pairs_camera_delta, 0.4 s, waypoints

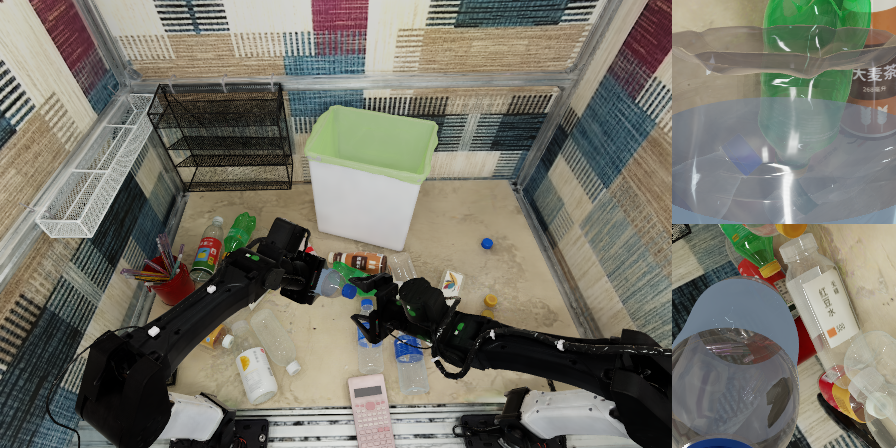R 43 163 765, -74 -14 66, 8 95 29, 87. L -35 128 806, 50 24 84, 31 -95 9, 54. Camera 868, -2 -63 -78

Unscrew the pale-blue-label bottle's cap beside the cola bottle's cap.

R: position x=-13 y=-16 z=-3 rotation rx=+1.4 ry=-1.7 rz=+1.4 grip=+1 | L: position x=+0 y=+0 z=+0 grip=-7
